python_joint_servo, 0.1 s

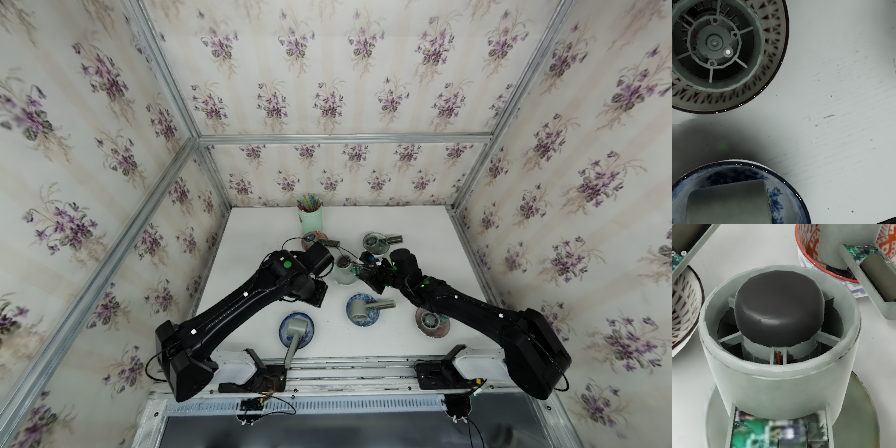R joints 33 77 40 3 -17 -21, 290 -43 161, 51 69 -52, 85 -50 16, 36. L joints -46 77 76 -76 -4 -25, 187 124 205, 21 -10 -97, -35 -93 2, 56. Camera -122 58 896, 65 -2 -76, -2 -100 1
right.servo_j([0.580, 1.345, 0.703, 0.058, -0.288, -0.360])
right.gripper.move(0.036)
left.servo_j([-0.811, 1.347, 1.327, -1.329, -0.068, -0.438])
left.gripper.move(0.056)

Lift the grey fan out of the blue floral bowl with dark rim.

right.servo_j([0.481, 1.464, 0.799, -0.052, -0.476, -0.456])
right.gripper.move(0.000)
left.servo_j([-0.859, 1.221, 1.212, -1.414, -0.105, -0.580])
left.gripper.move(0.078)
